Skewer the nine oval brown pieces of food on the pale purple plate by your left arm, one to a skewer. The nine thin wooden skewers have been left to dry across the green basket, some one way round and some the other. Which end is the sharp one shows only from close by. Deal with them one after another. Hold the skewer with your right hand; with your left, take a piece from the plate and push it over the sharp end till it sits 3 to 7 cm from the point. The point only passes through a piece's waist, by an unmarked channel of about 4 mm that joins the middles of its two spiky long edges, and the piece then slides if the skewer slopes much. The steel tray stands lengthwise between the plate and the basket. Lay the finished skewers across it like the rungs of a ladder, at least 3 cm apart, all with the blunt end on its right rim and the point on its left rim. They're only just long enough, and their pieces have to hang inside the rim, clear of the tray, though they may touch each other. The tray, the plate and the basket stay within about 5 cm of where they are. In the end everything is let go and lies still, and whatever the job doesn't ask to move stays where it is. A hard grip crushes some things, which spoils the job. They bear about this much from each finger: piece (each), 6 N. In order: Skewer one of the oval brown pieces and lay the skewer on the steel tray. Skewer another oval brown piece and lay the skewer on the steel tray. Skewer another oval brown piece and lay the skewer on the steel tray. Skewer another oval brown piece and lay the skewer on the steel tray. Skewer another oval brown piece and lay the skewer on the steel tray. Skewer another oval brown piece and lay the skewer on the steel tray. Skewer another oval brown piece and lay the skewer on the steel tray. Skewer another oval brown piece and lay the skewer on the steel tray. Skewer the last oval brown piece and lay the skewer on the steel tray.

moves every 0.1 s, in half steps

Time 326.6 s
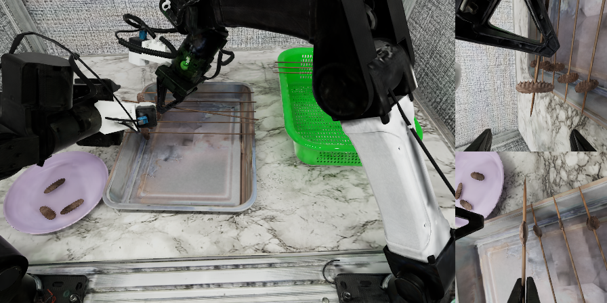C548 R463592363442580486527536589002 L444586359516548586500587451067

L422534445450462513500
R501502496502498501500 L421536442448462512500
R500506494506496500500 L422534441449462511500
R499508491511492498500 L423530443450460509500
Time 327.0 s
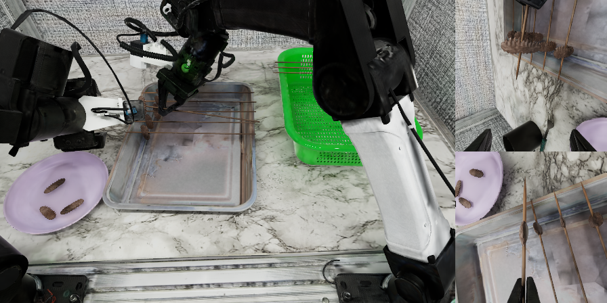C548 R464594362443581485528536589002 L436587353501566576507575435067

R495502490518488498500 L426532442450460509500
R489498489528482500500 L430534442448462506500
R490500486532480499500 L433532440450462502500
R490504486534478500500 L437528440449464498500
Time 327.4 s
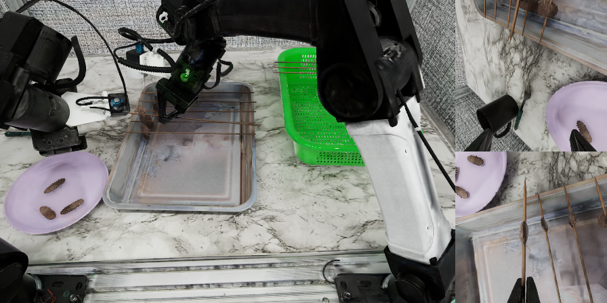C548 R464596359445583486523530592002 L427588348488578561518562424067

R489506489537478499500 L444526440451466494500
R488510493538478502500 L452526439450468490500
R489512496538478502500 L457526439451468488500
R488518498535480503500 L461524438451468483500
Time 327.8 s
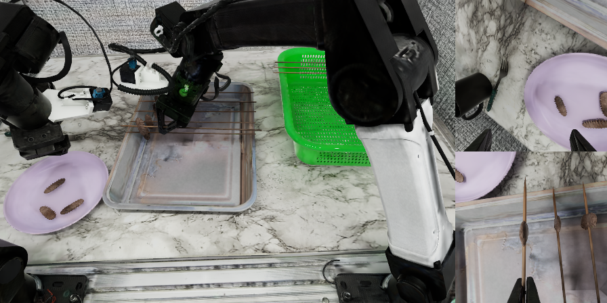C548 R464601355448585492512517598002 L418590342482590538538543418067

R487520501533482504500 L466522438452468480500
R487524506528486504500 L468520437455470479500
R486526508524488505500 L472520438455472477500
R488512510519492505500 L486516448467482481500
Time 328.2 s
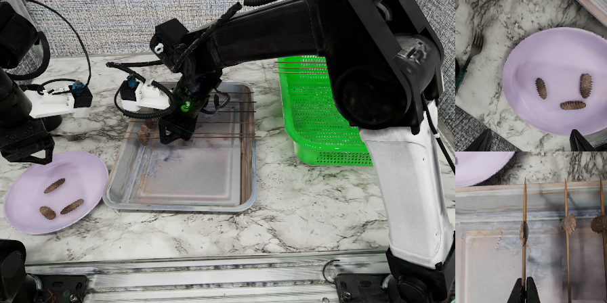C548 R464607353449586496506509599002 L412592337486597519556524421067

R487510512515494506500 L490514453468484482500
R488510510513496505500 L493512457473486481500
R491516507511498504500 L490510460472484483500
R492516505507498503500 L495508462478490485500
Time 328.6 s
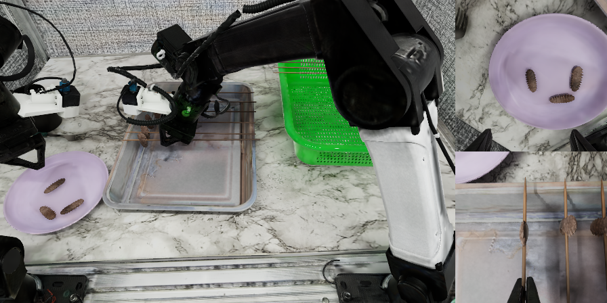C548 R463609354448585498505506600002 L409593334492599509565512425067

R492514505507498503500 L498506465480494486500
R489514507507498503500 L498506467482494487500
R492520503506498502500 L497506469481494488500
R493526502 L499506468481496488500
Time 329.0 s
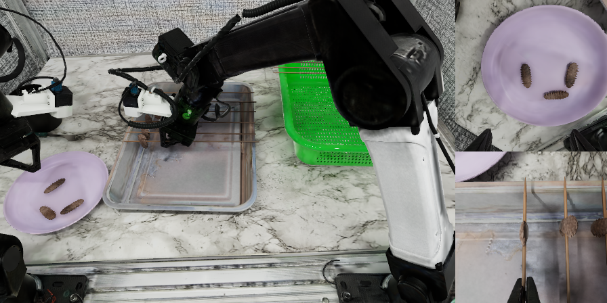C548 R463610354447585499505505600002 L408593332496600504570506429067

R493522502 L502504471483500489500
R493518502 L504504474486502491500
R493516502 L507504477488504493500
R496516500 L507504477489506494500
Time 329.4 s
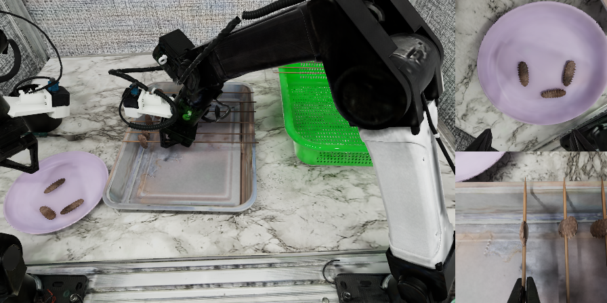C548 R463610355446584499505504600002 L408593332498600502571503430067

R496518500 L507502477489506496500
R496518499 L507502477489504496500
R496518499 L505502481491504496500
R498516499 L503502486493502497500
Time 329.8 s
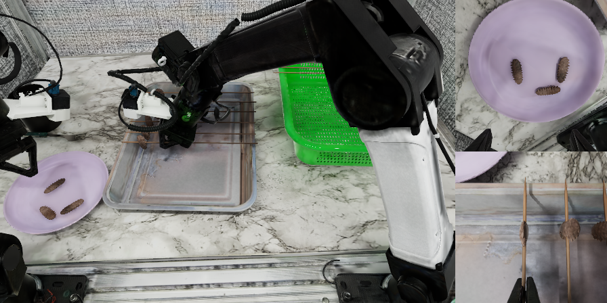C548 R462611355446584500504503600002 L408594329499600499570500429067

R499514502 L501502492
R502512501
R502506501
hold
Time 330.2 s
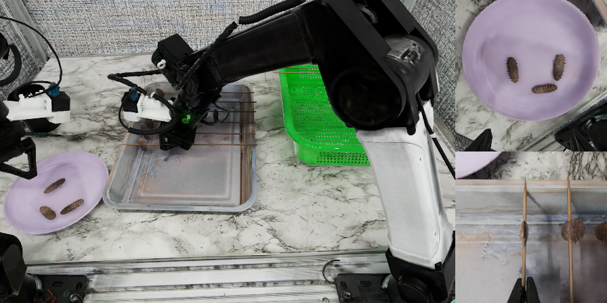C548 R462612355447585500504503600002 L408594328500600497570498428067

hold
R502504501
R502506501
R502506501500500500525
R502506501500500500525
R502504501500500500515
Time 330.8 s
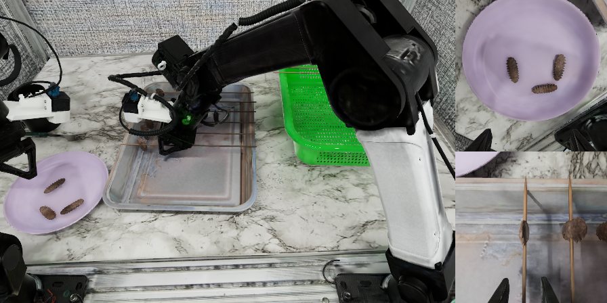C548 R462613355447585500504503600026 L408594328500600497570498428067

R502502501
hold
hold
R499474502503500503500 L501506498500498500488
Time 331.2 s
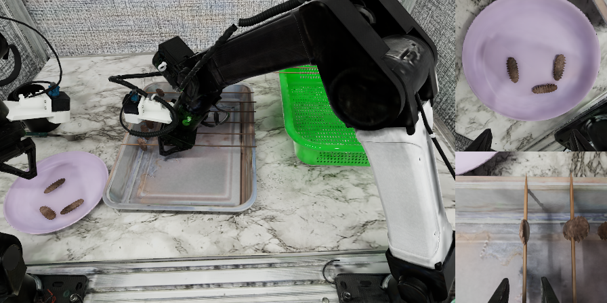C548 R462613354447585500504503600026 L408594328500600497570498428065

R497448503507500509500 L500512494499496502488
R500418506510500514500 L500518489499494502493
R501390509514500520500 L499524485499492502500
R501370509517500523500 L499524485499490504500
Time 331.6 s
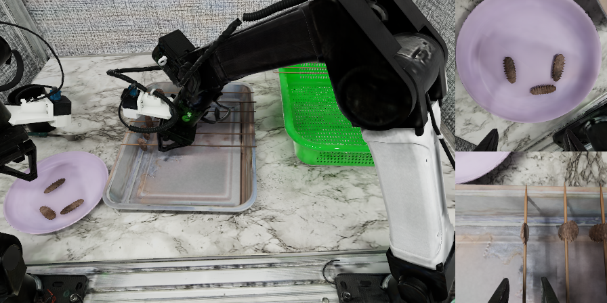C548 R462608355444583502504500600026 L409596327500600496571497430056

R523378517514500518500 L499522485499490504500
R550400527508500512500 L499524485499488504500
R572422536503500508500 L498526482498488506500
R560440527 L499520487500492504500
